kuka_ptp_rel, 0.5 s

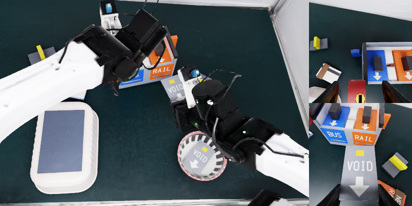R joints 36 67 35 -11 12 10, 288 -138 128, 70 25 -67, 35 -94 1, 53. L joints -47 111 98 -49 -39 -50, 397 41 190, 70 16 -69, 22 -97 -1, 66. Camera 1 2 714, 43 -10 -90, -5 -99 9

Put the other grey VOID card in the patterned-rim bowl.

R: PTP_REL {A1 0.32, A2 -19.86, A3 0.33, A4 -26.90, A5 -5.58, A6 -4.32}
R: GRIP(47.6)
L: GRIP(65.5)
